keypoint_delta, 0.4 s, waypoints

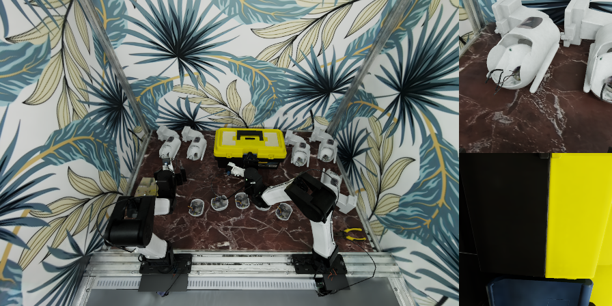R 102 754 559, 3 11 99, 1 -99 11, 58. L -282 788 514, -18 36 91, 98 3 18, 90. Camera 884, 0 79 62, 100 0 0

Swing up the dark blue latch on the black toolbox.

R502483497503554464501573502
